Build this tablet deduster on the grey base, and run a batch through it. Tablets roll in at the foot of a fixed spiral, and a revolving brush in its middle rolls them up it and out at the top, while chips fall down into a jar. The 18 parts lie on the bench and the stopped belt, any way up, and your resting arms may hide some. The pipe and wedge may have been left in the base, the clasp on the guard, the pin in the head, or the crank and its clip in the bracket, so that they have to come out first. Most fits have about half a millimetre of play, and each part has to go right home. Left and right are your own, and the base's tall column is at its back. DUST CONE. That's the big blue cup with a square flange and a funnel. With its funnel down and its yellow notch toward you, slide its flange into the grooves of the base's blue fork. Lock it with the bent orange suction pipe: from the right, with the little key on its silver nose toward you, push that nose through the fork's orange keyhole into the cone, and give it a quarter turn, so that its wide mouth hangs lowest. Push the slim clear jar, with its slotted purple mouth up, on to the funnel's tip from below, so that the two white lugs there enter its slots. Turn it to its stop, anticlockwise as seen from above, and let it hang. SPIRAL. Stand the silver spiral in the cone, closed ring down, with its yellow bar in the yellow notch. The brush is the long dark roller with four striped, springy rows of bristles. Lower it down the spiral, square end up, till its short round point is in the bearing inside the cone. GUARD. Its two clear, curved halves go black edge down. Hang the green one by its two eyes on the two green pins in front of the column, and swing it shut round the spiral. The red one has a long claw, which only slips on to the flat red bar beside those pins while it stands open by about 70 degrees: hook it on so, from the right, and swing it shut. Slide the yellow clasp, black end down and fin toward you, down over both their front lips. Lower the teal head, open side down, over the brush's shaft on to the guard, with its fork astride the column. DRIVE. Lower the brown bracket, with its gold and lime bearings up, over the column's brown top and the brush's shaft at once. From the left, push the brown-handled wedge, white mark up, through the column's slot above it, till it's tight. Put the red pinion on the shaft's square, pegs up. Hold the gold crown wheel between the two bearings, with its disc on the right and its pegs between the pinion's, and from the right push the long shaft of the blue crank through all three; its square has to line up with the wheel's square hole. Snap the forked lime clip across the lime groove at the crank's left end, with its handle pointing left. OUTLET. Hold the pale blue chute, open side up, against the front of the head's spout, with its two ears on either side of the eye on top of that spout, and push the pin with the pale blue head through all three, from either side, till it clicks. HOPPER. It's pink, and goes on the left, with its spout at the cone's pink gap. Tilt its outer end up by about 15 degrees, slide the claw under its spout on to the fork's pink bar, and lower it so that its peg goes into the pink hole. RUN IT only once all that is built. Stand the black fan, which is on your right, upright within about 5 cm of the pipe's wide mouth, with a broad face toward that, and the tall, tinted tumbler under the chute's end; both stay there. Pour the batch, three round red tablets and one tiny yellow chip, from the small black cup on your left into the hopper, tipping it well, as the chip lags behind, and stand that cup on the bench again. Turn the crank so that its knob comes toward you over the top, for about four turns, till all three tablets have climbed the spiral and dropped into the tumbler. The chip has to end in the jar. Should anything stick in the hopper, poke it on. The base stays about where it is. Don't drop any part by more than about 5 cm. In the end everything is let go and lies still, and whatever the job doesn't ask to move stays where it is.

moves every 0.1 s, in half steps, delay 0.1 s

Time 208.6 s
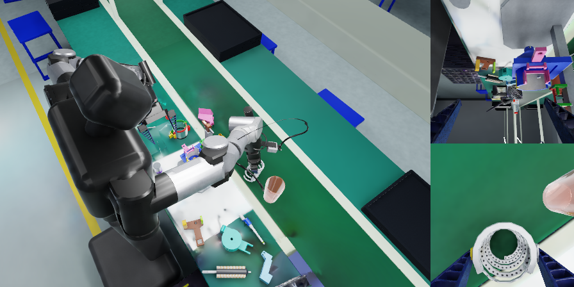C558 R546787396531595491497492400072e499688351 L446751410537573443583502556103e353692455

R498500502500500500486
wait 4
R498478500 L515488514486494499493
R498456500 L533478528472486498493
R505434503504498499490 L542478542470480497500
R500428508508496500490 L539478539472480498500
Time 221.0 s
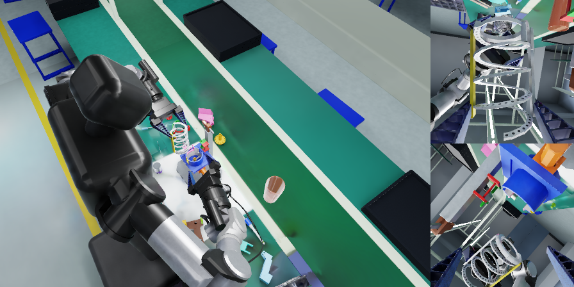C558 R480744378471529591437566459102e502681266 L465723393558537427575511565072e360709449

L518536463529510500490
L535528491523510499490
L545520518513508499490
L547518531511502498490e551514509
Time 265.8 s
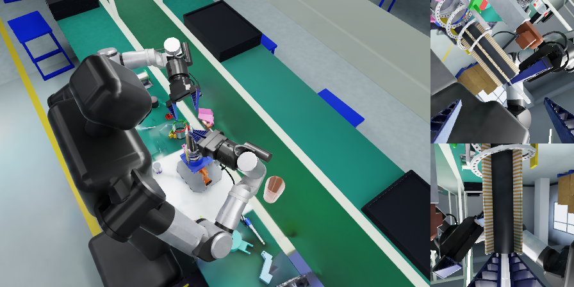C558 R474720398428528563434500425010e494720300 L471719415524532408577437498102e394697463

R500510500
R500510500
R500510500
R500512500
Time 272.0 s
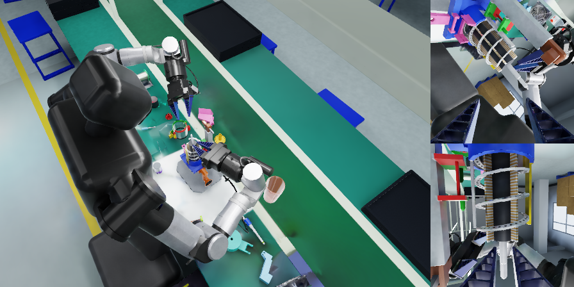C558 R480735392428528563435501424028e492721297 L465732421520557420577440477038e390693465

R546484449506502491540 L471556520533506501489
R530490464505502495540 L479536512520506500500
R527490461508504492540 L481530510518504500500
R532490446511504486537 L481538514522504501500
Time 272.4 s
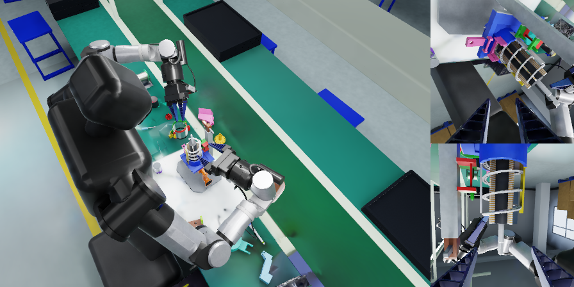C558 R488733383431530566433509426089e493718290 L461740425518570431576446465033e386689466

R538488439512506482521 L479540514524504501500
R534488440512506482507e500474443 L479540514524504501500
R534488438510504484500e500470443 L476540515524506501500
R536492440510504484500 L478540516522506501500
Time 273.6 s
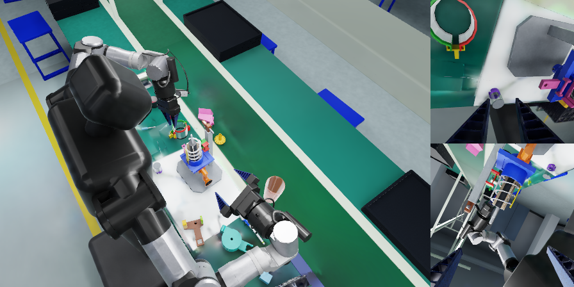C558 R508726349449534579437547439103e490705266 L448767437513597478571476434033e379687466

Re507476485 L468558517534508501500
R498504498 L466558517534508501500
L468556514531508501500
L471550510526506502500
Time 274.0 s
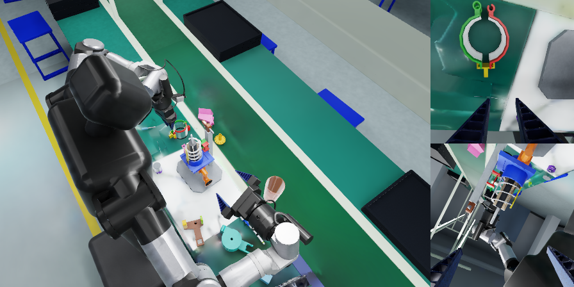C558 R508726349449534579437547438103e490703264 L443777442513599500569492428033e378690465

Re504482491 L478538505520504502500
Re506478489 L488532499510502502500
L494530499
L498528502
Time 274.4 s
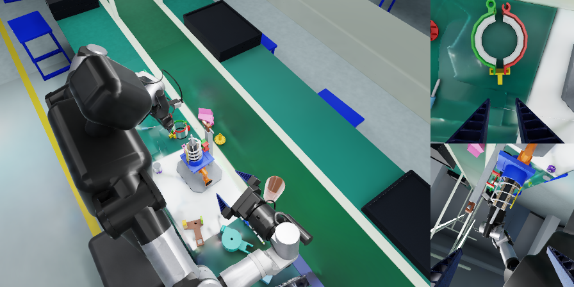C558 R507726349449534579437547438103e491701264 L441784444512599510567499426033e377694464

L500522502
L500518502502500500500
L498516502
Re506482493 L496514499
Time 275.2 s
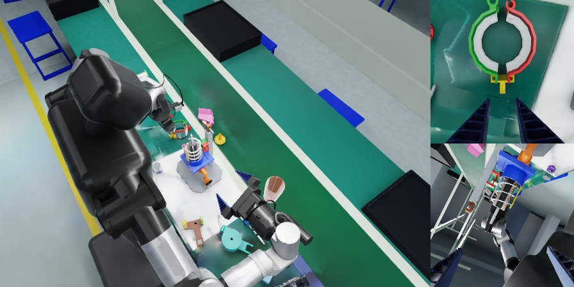C558 R507726349449534579437547438103e491699263 L441790445512599512567501426033e378698462

L497504497
hold
hold
hold
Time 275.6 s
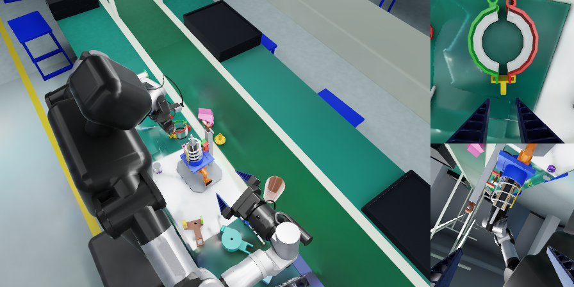C558 R507726349449534579437547438103e491698262 L441790445512599512567501426033e378699461

hold
L502516500
L504530501
L500532502
L500526502
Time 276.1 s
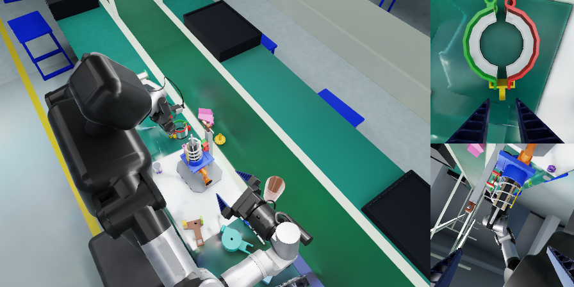C558 R507726349449534579437547438103e492698262 L441794445512599512567501426033e378701461

L500522502
L498518500
L498516500
L500514500
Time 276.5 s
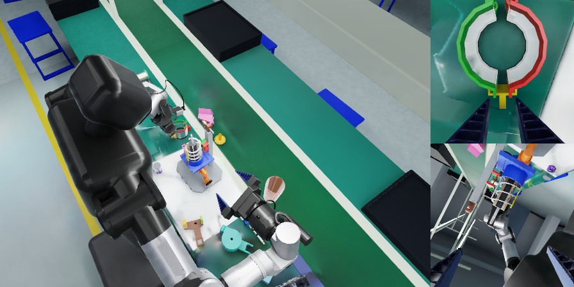C558 R507726349449534579437547438103e492698262 L442798445512599512567501426033e379703460

L500514500
L500514500
L498510500
L498506500500500500468
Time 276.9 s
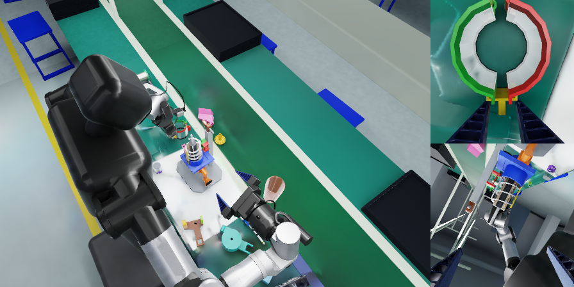C558 R507726349449534579437547438103e492698262 L442800445512599512567501426026e379704459

L498504500500500500468
L498502500498500500482
L498502500498500500493
L498502502500500502493
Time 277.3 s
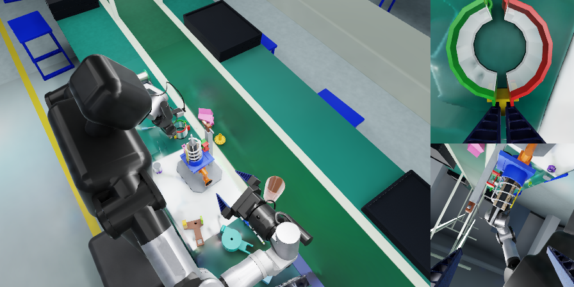C558 R507726349449534579437547438103e492698262 L442800445513599511567500426007e379704459

L498502502500500502493
hold
hold
hold
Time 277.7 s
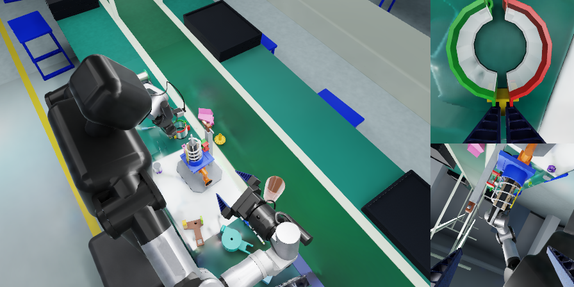C558 R507726349449534579437547438103e492698262 L442800445512599511567500426007e379704459

hold
L500496500
L500492500
L500488500
L502486500
L504488501
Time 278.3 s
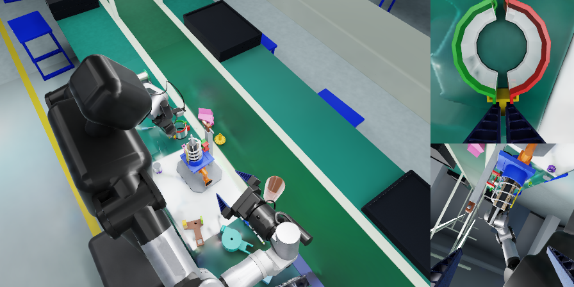C558 R507726349449534579437547438103e492698262 L441799445511599511567501426007e379704459

L504488501
L504486501
L504486501
L504492501
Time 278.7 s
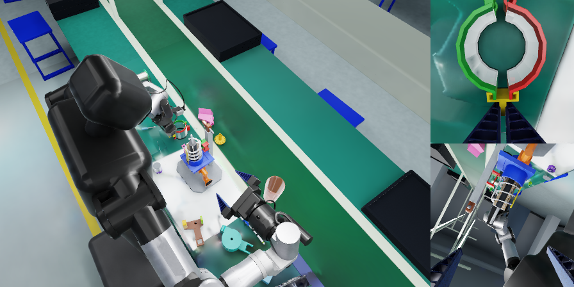C558 R507726349449534579437547438103e492698262 L442797445511599511567501426007e379703460

L502496500
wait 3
L502494500
L500488500
L500490500
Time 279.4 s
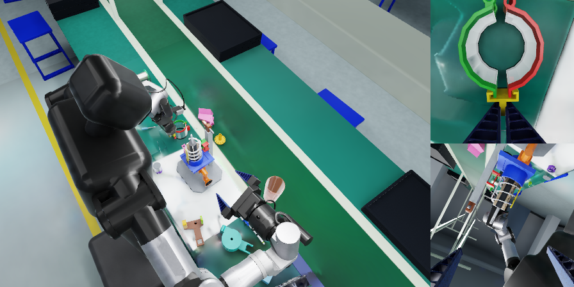C558 R507726349449534579437547438103e492698262 L442795445512599511567500426007e379702460

L502492500
L502490500
L502488500
L500488500
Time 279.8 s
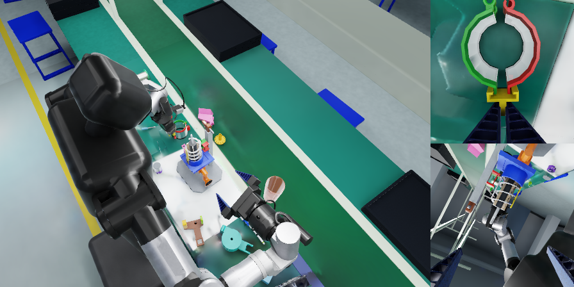C558 R507726349449534579437547438103e492698262 L442794445512599511567500426007e378701461

L500488500
L502488500
L502488498
L502488500502500498493
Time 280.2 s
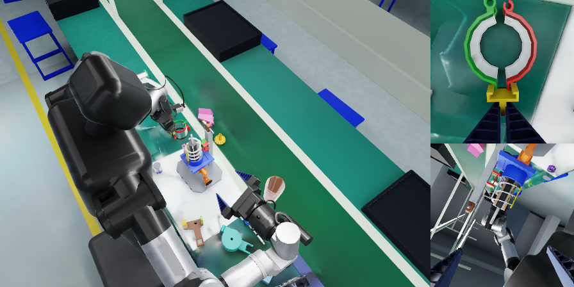C558 R507726349449534579437547438103e492698262 L442791445512599511567500426007e378700461

L502488500
L500494500
hold
hold
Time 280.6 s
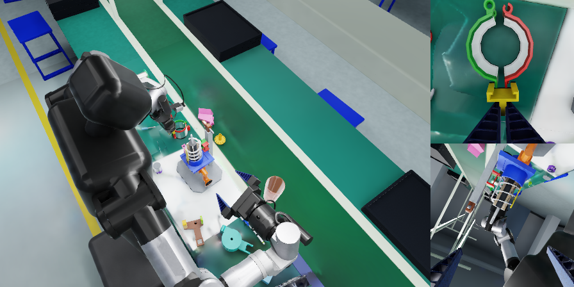C558 R507726349449534579437547438103e492698262 L442790445512599512567501426007e378699462

hold
L493492494
L488482489
L477484474500504498493
L469490463501506496493
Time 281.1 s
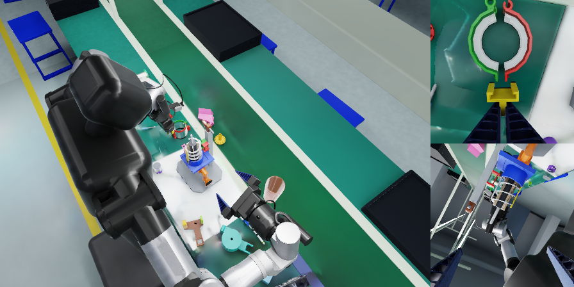C558 R507726349449534579437547438103e492698262 L439787442514598512566500425007e375698462

L474496470505514489493
L488498487510522484493
L492500490510526482493
L494502489510526482493
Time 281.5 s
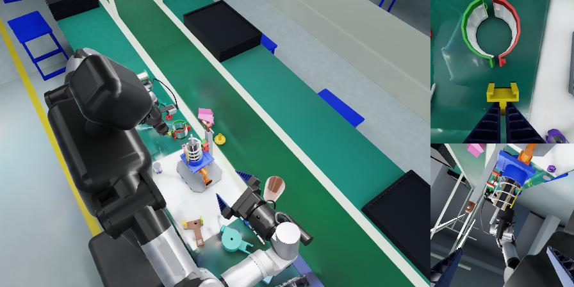C558 R507726349449534579437547438103e492698262 L438786440527595516555499417007e370697461

L502512474509522486493
L513522458507520485493
L522534445505516489493
L520542447503512495493
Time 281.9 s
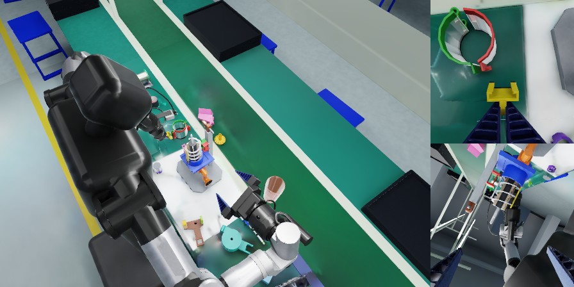C558 R507726349449534579437547438103e492698262 L442790432541590518542499409007e366702457

L518538457503508495493
L507522477e497534477
L498526489
L500532498
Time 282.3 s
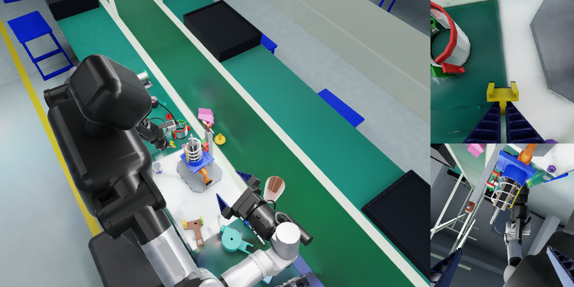C558 R507726349449534579437547438103e492698262 L444795428543589518539499408007e366709453

L498534498
L497528497
L498522498
L499518496
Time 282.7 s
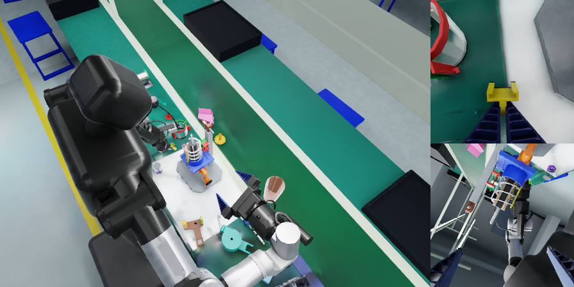C558 R507726349449534579437547438103e492698262 L444800428543589518540499408007e367711451

L499516496
L497514497
L497514497500502500493
L499514496
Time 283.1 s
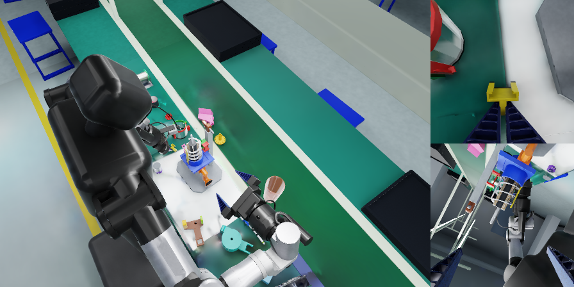C558 R507726349449534579437547438103e492698262 L444803427543588518539499408007e367712450

L499512496
L498508498
L498504498
L498504498
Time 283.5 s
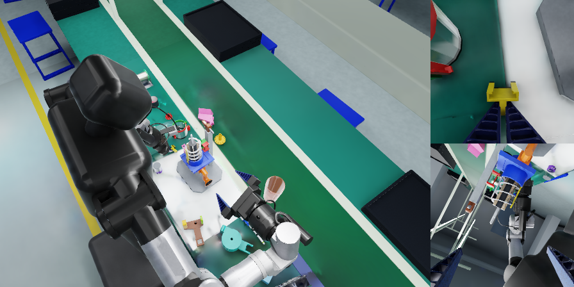C558 R507726349449534579437547438103e492698262 L444804427543589517539499408007e367713449

L498502498
L498502498
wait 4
L498502500
L498504500
L498506500
L500506500
L498506500
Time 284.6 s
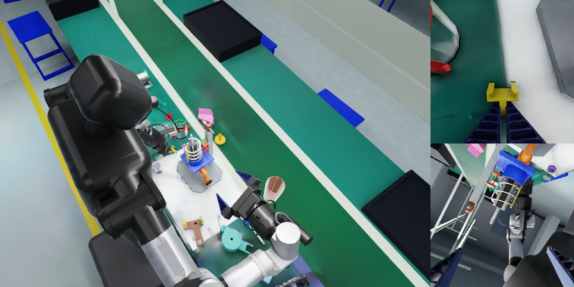C558 R507726349449534579437547438103e492698262 L444805427543589517539499408008e367713449

L498506500502500500493
L500500500500500500493
L500500500
hold
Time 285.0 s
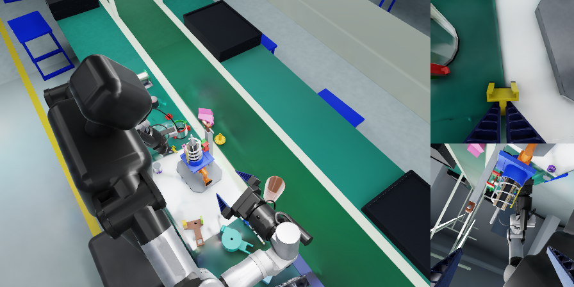C558 R507726349449534579437547438103e492698262 L445805427544588518538499408007e367714449

L498498502
L498498502
hold
hold
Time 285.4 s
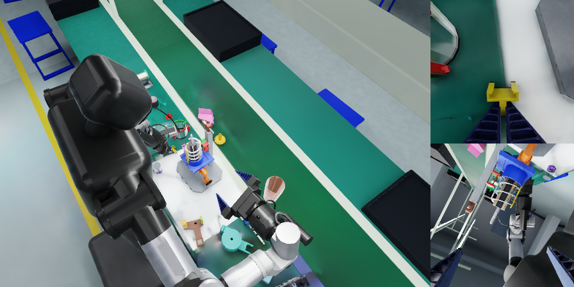C558 R507726349449534579437547438103e492698262 L444805427544588518538499408008e367713449

L502500500502500498514
L502500500502500498512
L498500498500500500509
hold
hold
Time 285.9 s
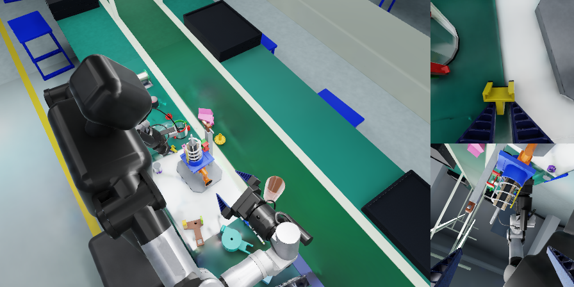C558 R507726349449534579437547438103e492698262 L444805427544588518538500408018e367714449

hold
hold
hold
hold
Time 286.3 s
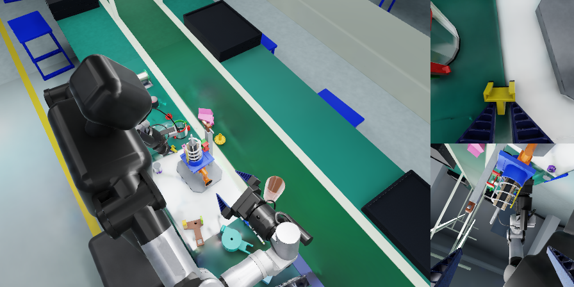C558 R507726349449534579437547438103e492698262 L444804427544588518538500408018e366713449

hold
L495486497
L487472495
L481458492
L477450491
L471444500496496501500
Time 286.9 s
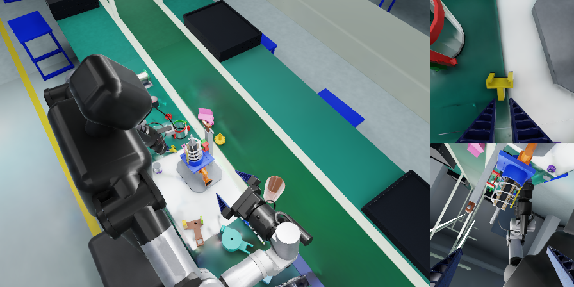C558 R507726349449534579437547438103e492698262 L440797425543588518538500408018e364709451

L465440509493492503500
L479450528489482506500
L492462537484476509500
L518470551488474508500
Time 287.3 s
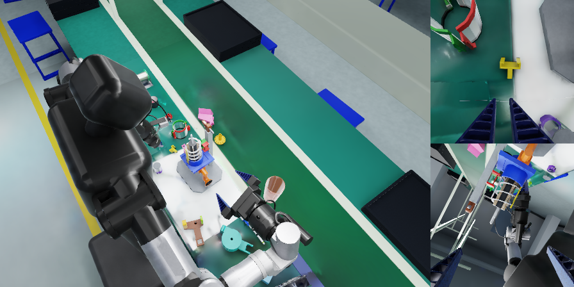C558 R507726349449534579437547438103e492698262 L435787430535593514552493415018e362700456

L530478550488472510500e527488518
L535484555487470512500
L535484555486470509500
L535484555486470509500
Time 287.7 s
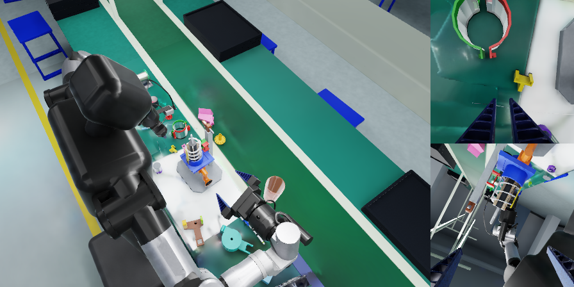C558 R507726349449534579437547438103e492698262 L439785438525596510567490427018e367697460

L533484556487468512500
L533484554487468512500
L534484550486470509500
L532486550486470509500
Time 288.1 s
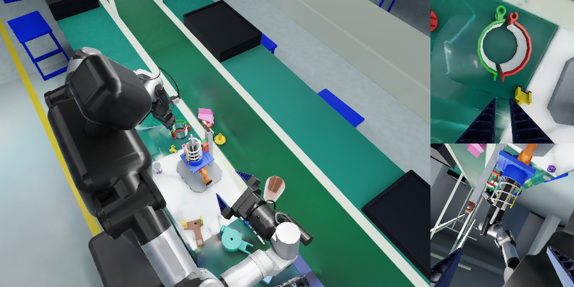C558 R507726349449534579437547438103e492698262 L444782447514599503583490445018e375696462

L529488547485470511500
L527488543483470511500
L528488541482470508500
L524490538482470506500
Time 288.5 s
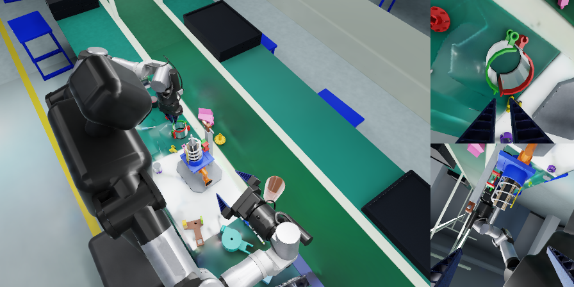C558 R507726349449534579437547438103e492698262 L449780455507599492593491465018e382697463

L521492533482470506500
L520492529480470506500
L521494527478470505500
L519494525479470504500
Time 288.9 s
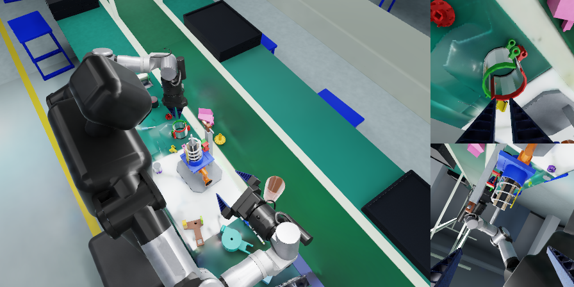C558 R507726349449534579437547438103e492698262 L452779460505598479599492486018e388698463

L518496520479470504500
L515496518479470504500e526516491
L515498516477470501500
L515498514477470501500
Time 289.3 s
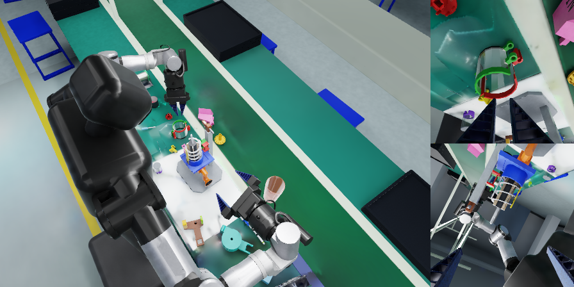C558 R507726349449534579437547438103e492698262 L455779464509593463599495511018e395700462

L513498515477470501500
L513498513477472501500
L513500513479472502500
L514508501487482501500
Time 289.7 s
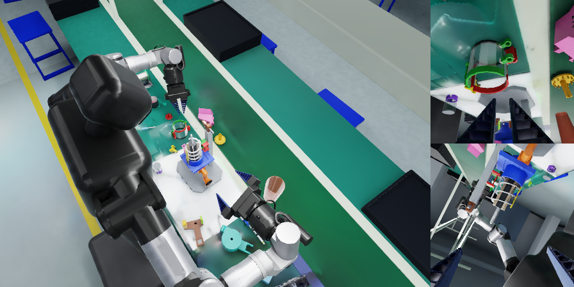C558 R507726349449534579437547438103e492698262 L457779466515587453596499529018e399701461

L510516494494492499500
L508516490
L504514493
L505512495498498500500
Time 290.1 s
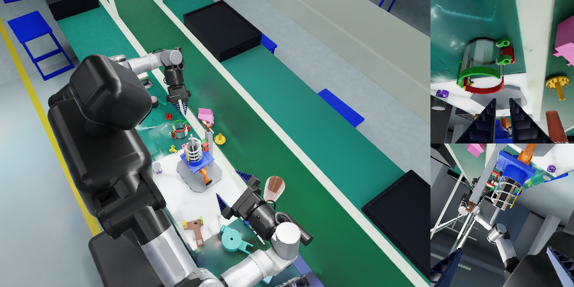C558 R507726349449534579437547438103e492698262 L459782464517585451595500532018e402703459

L505510495
L505510495
L505510495
L503510495500498500500
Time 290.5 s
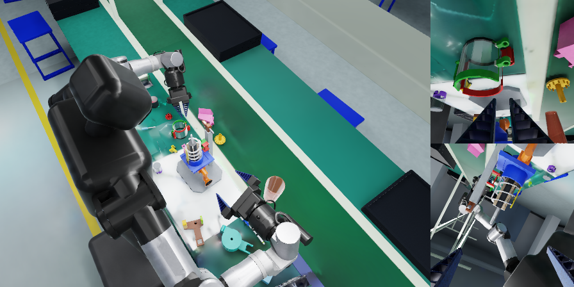C558 R507726349449534579437547438103e492698262 L459784463517585450595500533018e402704459

L500506498
hold
hold
hold
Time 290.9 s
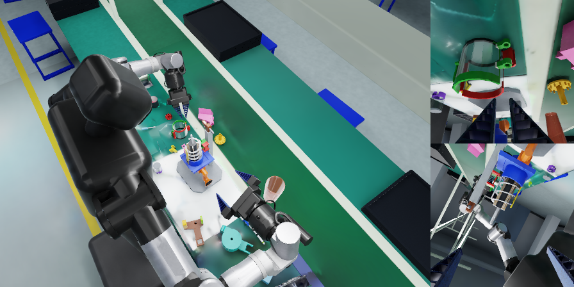C558 R507726349449534579437547438103e492698262 L459784463517585450594500533018e403705458

L506514493
L507526485
L504530482
L501524488
L502518490
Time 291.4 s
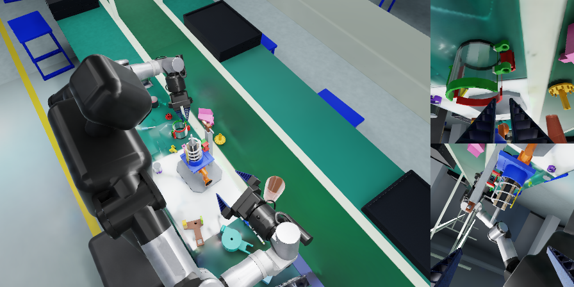C558 R507726349449534579437547438103e492698262 L461789460517585451594500533018e404706457

L502516492498502500500
L502512492
L501510494
L501510494
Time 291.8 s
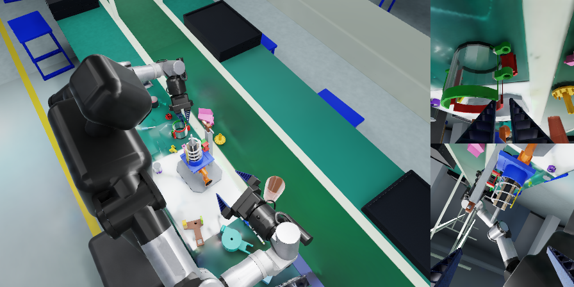C558 R507726349449534579437547438103e492698262 L461792458517585450595500532018e405707455

L501512494
L501510496
L500506498500500500482
L502502500500500500482
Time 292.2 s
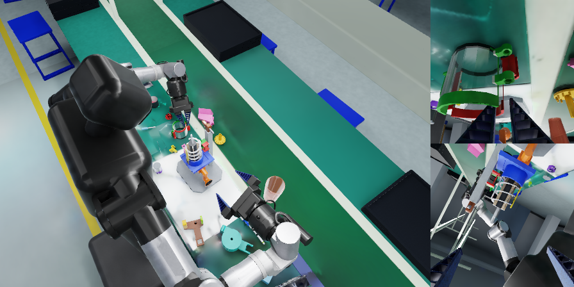C558 R507726349449534579437547438103e492698262 L461793457517585450595500533007e406708455

L500500500500500500493
hold
hold
hold
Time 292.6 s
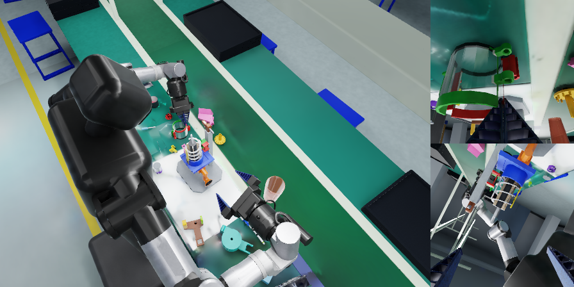C558 R507726349449534579437547438103e492698263 L461793457517585449595500532003e406708455

hold
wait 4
R504508519503492486460 L500480500
R506516538506482475460 L500458500
R506516546506480473460 L513438495502500498498
